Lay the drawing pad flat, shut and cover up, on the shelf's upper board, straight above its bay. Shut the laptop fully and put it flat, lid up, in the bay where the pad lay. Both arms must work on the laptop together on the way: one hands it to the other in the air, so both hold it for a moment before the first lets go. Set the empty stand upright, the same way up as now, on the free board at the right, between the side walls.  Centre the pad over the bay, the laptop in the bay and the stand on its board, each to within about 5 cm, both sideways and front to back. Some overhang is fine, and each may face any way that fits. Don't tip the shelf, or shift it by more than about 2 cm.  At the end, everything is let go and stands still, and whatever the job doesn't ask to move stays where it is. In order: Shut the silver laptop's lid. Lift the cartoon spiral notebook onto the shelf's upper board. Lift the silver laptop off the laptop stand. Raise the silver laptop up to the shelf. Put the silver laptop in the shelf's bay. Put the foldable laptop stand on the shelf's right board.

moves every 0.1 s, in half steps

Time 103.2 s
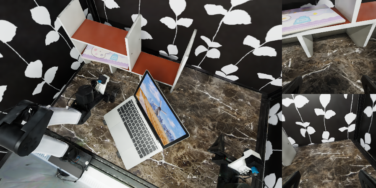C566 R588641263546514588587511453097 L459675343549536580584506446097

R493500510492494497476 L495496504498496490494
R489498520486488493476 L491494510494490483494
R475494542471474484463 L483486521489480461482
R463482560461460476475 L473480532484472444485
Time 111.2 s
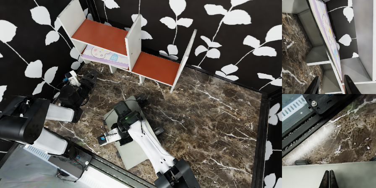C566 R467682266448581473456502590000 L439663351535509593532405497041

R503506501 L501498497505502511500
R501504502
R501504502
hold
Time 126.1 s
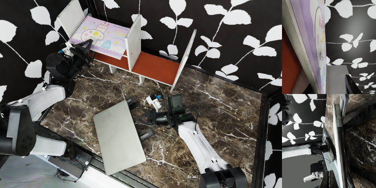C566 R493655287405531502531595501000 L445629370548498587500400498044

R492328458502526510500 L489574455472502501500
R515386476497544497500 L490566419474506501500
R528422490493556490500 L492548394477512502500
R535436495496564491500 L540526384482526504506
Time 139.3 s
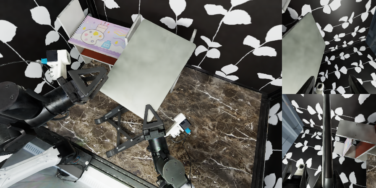C566 R507609290479476595512596527012 L477581301580497560518406471056

R551348536507556515490
R545360537499554513490
R532364527493544518490
R519366518490538522490
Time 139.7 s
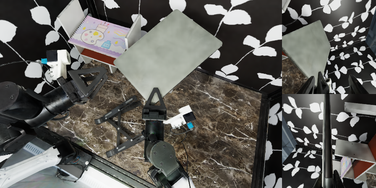C566 R512599299509487599515598512012 L477581301580497560518406471056

R496366500488522527490
R475370487489510529490
R463388475490496526490
R457410471491488519490
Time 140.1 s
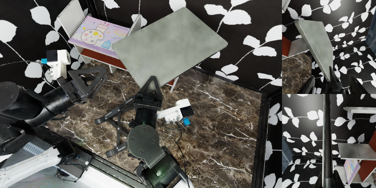C566 R508586301518499598504600500012 L477581301580497560518406471056

R473436475497488512490
R487450480501492508490
R500450485507494506490
R504436485514496507490
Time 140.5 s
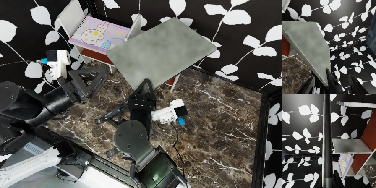C566 R505590300516509598505599490012 L477581301580497560518406471056

R505418482520496511490
R507406482524496514490
R509406481524496514490
R510418483521498513490
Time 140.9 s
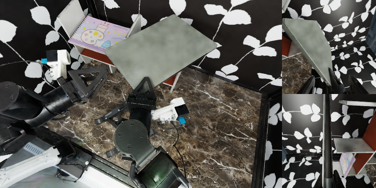C566 R504587300515508599504600492012 L477581301580497560518406471056

R508438483517498510490
R507458486512498508490
R505474491509498505490
R503488497
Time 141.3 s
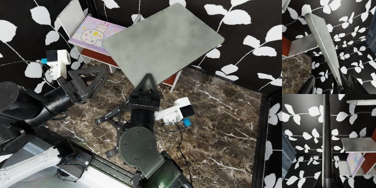C566 R505579298514500599500600500012 L477581301580497560518406471056

hold
R497510503
R497514503
R497514503
R497514503
R497514503
R497514503
R497512503
R497512503
R497512503 L510498507490500493500
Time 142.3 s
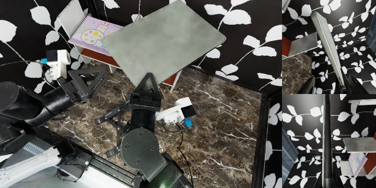C566 R506578298514499599499600501012 L477581301580497560518406471056

R497512503 L521496513481502487500
R497512503 L538492522466502473500
R497510503 L554486533453502464500
R499508503 L558474536460502465500
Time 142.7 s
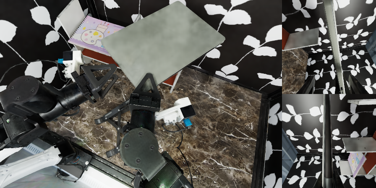C566 R505579298514500599499600500012 L485585305581502559511401488056

R499506503 L552462538473498468500
R501506502 L541458534487498475500
L533454529497496479500
L517456519502496486500
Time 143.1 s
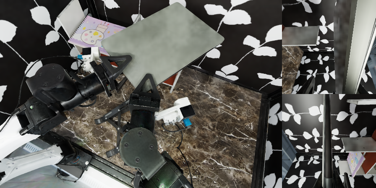C566 R505579298513500599500600500012 L494585311581503559504400499056

L504460509504498489500
L495462502504498489460
L494462501505498491460
L494466501505498491463
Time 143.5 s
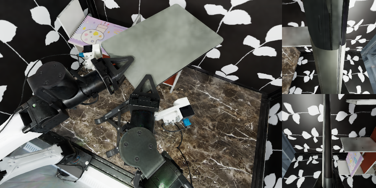C566 R505580298513501599501600499012 L495583311581499559500400498015

R500492500 L494480501503498497483
R500494500 L496484500504498498489
R502494499 L496486500504498500489
R502494499 L496486502504498500489
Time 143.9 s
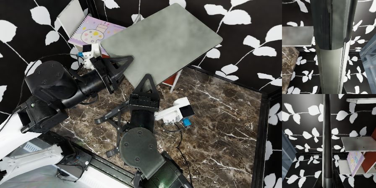C566 R505580298513500599499600500012 L495582311581499559499400499012

R502496499 L496490502
L496492502
L497492499
L497492499
L496494502
L496494502
L498494501
L499494498
L497494499
L496494502
L498494501
L498494501
L497494499
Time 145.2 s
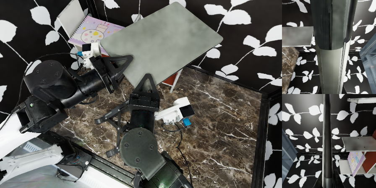C566 R505579298513500599499600500012 L495581311581499559500400498012

L498496501
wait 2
R501508502497502497540 L495464498511500486490
R501512502494502496540 L490428493520500476490
R499534503487502490540 L490414491524500470490
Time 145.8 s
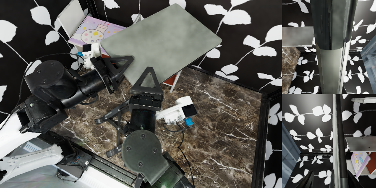C566 R506575297513497599498600504054 L495582311581500559501400498012

R496570506476502485517 L488396488528500464490
R492580486472500482511 L486392489529500461490
R485592465471498478500 L483384486530502458490
R475592430471496478500 L483384486529502457490
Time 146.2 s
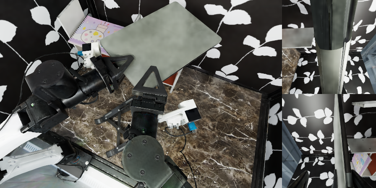C566 R507573293516497599497600504068 L495581312580499560501400497012

R468594405472496477500 L484386483528504459490
R459614409465496461500 L471382484531500466490
R453638425459498446500 L456376485533498472490
R441684471444498420493 L427352473533500476490
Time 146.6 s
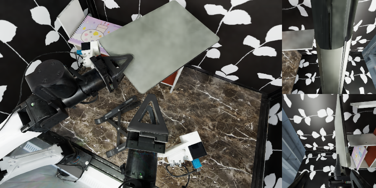C566 R504571276514497599497600503067 L494582313579501561505400495012

R427720504432496397493 L399324460533502476490
R420742522426490384492 L382300428522510466490
R416748522424484378500 L377286395515518456490
R422744511423478381491 L391306373499526448490
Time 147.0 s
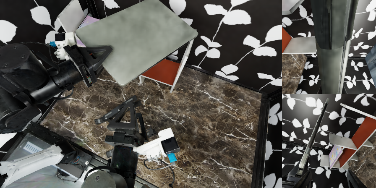C566 R495590279515513598534592482057 L478573312575508565510400501012

R428736501423474386493 L413340368485532447490
R431738492422470388493 L442394384471532454490
R435748483418466390500 L462444405459530461490
R440760474414464391490 L479486428449524470490
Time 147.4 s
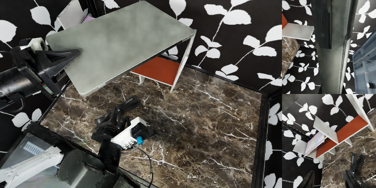C566 R482609282513531594568566469046 L467565299580510559498402520012

R448764466413462394492 L484508446443518475490
R460770454409462394495 L484522455446512482490
R472776442406464393500 L484526459452508486490
R486778430403466396500 L488538468478510501490
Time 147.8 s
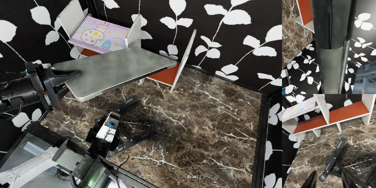C566 R469635282513552585591528469040 L462581296576535554501416554012

R499778419402466399500 L492552473498514516490
R515766410405470404500 L487570486514516527490
R526752405408474412500 L479584496522512534490
R540712408422480423500 L460568522527494532490
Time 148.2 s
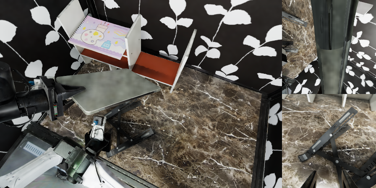C566 R460664278518571568598493481040 L457601294567556549522422559012

R552678411432486432500 L445546544535480528490
R565630421446492443500 L437512561537466519490
R568598430456498452500 L433492571538458512490
R573584437463500457500 L435478579537452505490
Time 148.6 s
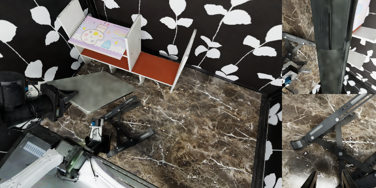C566 R458673275520576561598483489040 L444614299543566561529426560012

R572580440466502458500 L434474588538450501490
R572582440468504457500 L450466588540458495490
R574582441468504457500 L464458586541466493490
R571578444471504458500 L488444567539480489490
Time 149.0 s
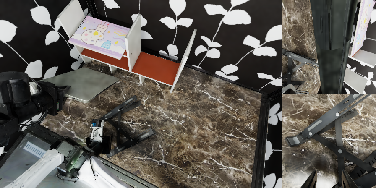C566 R460677273523578558597478491040 L433620307522568570524426564012

R566562451475504463500 L505434550539492485490
R552532464483504472500 L514430542536498482490
R540504476489502481500 L516432537533500481490
R528492485494502487500 L515436535531498482490
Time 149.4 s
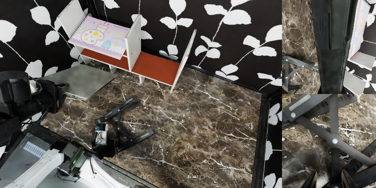C566 R465685269532580551594468491040 L432619309520566573523425562012

R524490489495500489500 L516438532531500482490
R516490493497500493500 L516438532529500482490
R509492496 L515442528528500483490
R504492500 L511450526525500487490
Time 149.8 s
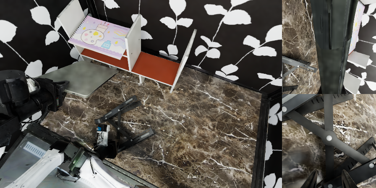C566 R467684267536579549593463492040 L433616310523561576520421558012

R501492502 L508458523522500490490
R499492503 L506466519517500494490
R497492503 L505474515514500496490
R497492503 L503484512508498499490
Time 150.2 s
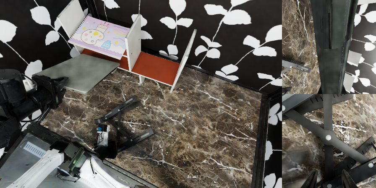C566 R468685267536579549592463492040 L434613312525555580517417553012

R497492503 L501492508
R497492503 L502496504
R497492503
R497492503
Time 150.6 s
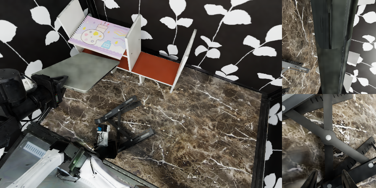C566 R468685267536579549592463492040 L434612313525554580516416552012

R497492503
R497492503
R497494503
R497494503
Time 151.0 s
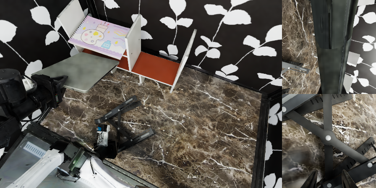C566 R468684267536579549593463492040 L434612313524554581516416552012

R498498501
R499498503
hold
R502510510 L505512515509502496490
R507520516 L510528528517502494490
R512532523 L520550550531504491490
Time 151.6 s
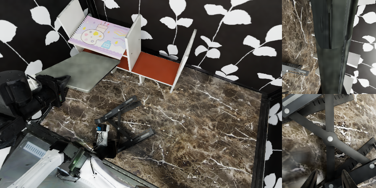C566 R467685268534580550593464492040 L435617315524552582516415550012

R518540525501498497500 L528556562543504488490
R521540528 L528546577550506484490
R519538527 L529524590558506483490
R512524521 L527496600564508480490
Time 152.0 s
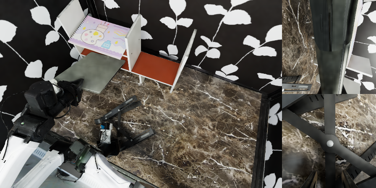C566 R469689270535580550593464493040 L438635323527544586514410542012

R506516513 L526488607564508482490
R506512508501500497460 L521486607561508484490
R509512505500502496460 L521484600559508485490
R510514502498502496478 L520480594555510486490
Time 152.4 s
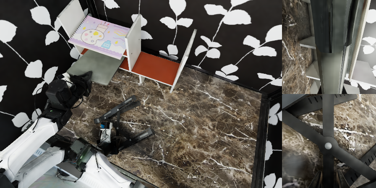C566 R469690272534579551593465493023 L442647342531526592508403524012

R510514502498502496478 L518480589553510485490
R510512502498502496478 L515480583551510486490
R510512502 L515482579549508487490
R507494501 L512480562543508489490
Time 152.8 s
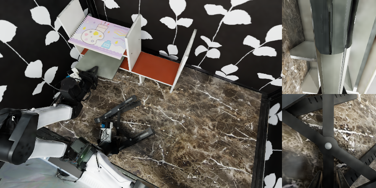C566 R469690272534579551593465493023 L444656356534513593504401512012

R506474499 L511478550538506492490
R506442499 L507478530532506492490
R509410500 L504482518526504495490
R530378513500488500490 L501482513522504495490
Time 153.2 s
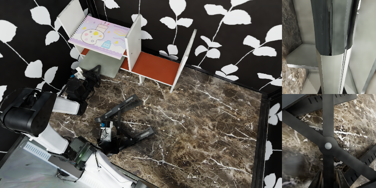C566 R470687272536579549592462493023 L446660360535505594503400505012

R554354524500478500490 L500486509518504496490
R578354527492462501490 L501500506508504499490
R582372531486448502490 L499516503498504501490
R570414525480436500490 L498514501
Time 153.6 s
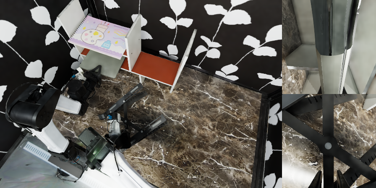C566 R485665276530582550592462508023 L446662361535503594502400502012

R552448518478426499490 L498514501
R534466522484420503490 L498522501494504501540
R527466527490416507490 L498528501490504502540
R523450556509422516490 L497550499480502504540
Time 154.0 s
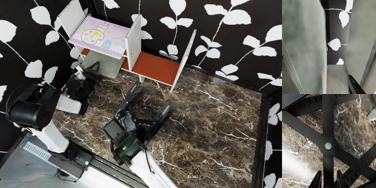C566 R499663278517588545582462542023 L446658361535496593500400496054

R519434581528428523490 L495584498464502507528
R500430588537444525490 L488590477456502509522
R481430585540458526490 L479588459450502511508
R462440563534470522490 L468582429447502513500
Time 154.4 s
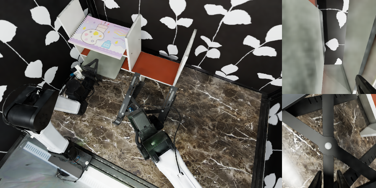C566 R507659287503585553575463555023 L445655360535497593500400496078

R454450540526478519490 L461568408449502514500
R459454525521484517490 L464560409456502513500
R465456520518490516490 L470564419458504514500
R467456519516492517490 L483592446454504514500
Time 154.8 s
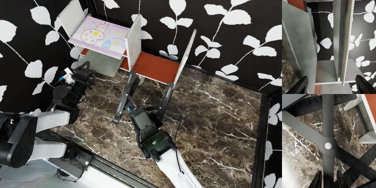C566 R505658290499583556572462558023 L440642349534491593501401490078

R468458516516492517490 L489622465447504513500
R472460515515494515490 L497658479436504513500
R477468512512496512490 L496670482431502513500
R484482509508498508490 L496664482435502511500
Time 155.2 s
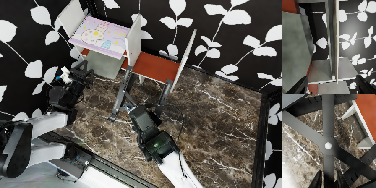C566 R502653291492579561573463557023 L440640347535490593502401488078

R491496504 L494662483435502511500
R496500500 L495648485441502509500
L497626488447502508500
L500604489455502507500
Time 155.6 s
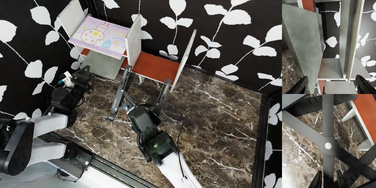C566 R501653292491578562573463557023 L439649346536501593504400499078

L500584491463502506500
L499572494467500504500
L499562494471500504500
L499550494477500502500
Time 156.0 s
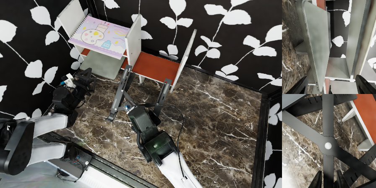C566 R501653292491578562573463557023 L439656345536510593506401508078

L498538496481500502500
L498528496487500501500
L499520498491498500500
L500510500
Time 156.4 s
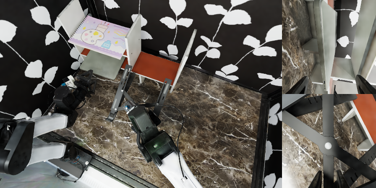C566 R501653292491578562573463557023 L439659345536516592507401514078

hold
hold
hold
hold
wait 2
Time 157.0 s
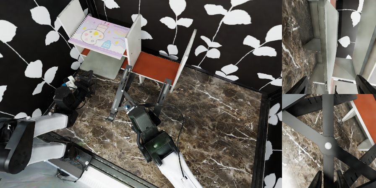C566 R501653291491578562573463558023 L439661345536517592507401516078

L500496500
L500494500
L500494500
L500494500
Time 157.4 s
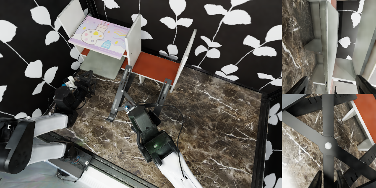C566 R501653291491578561573463558023 L439661345535517592506402516078

L500494500
R510498517 L500494500
R520498535499498503490 L500494500
R529498564 L500496500
R533502588 L500496500
R533510599 L500496500
